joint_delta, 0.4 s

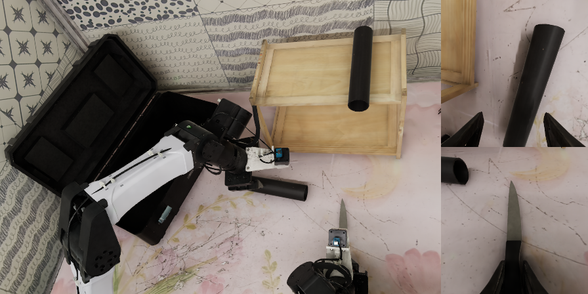R joints 51 85 19 17 36 35, 258 -147 15, 78 1 -63, 1 -100 -1, 22. L joints -30 123 104 -50 4 56, 428 43 81, 25 -25 -94, -97 -9 -24, 68. Camera 0 -205 866, 50 36 -79, 19 -93 -30

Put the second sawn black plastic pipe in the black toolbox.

R504456514436520504524 L505572535459537619501
